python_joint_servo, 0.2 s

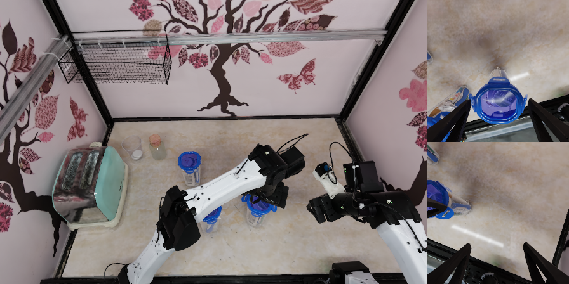R joints 5 50 53 -65 -8 -15, 202 -262 188, 45 18 -87, 36 -93 0, 83. L joints -61 130 132 -85 -8 -40, 241 -90 162, 19 -5 -98, -35 -94 -2, 92. Camera -125 51 882, 64 1 -77, -1 -100 -2
right.servo_j([0.086, 0.868, 0.918, -1.131, -0.145, -0.253])
right.gripper.move(0.083)
left.servo_j([-1.062, 2.264, 2.309, -1.482, -0.132, -0.697])
left.gripper.move(0.092)

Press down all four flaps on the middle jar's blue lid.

right.gripper.move(0.082)
left.servo_j([-1.061, 2.252, 2.324, -1.491, -0.121, -0.695])
